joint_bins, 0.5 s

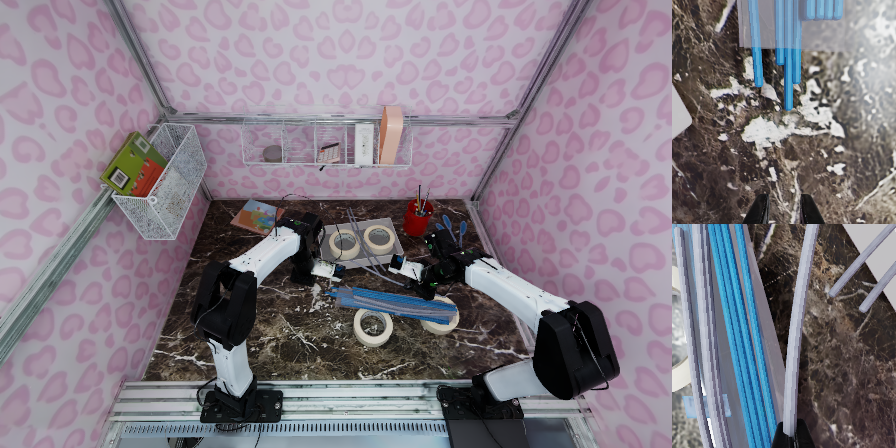R joints 18 85 56 -42 -21 -47, 288 -151 108, 19 43 -88, 93 -37 2, 2. L joints -24 107 83 -64 8 77, 312 138 99, -3 -14 -99, -98 19 0, 18. Camera -104 70 871, 64 -1 -77, -1 -100 0

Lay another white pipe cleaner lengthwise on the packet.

108 118 112 113 115 78 0 128 128 128 128 128 128 51
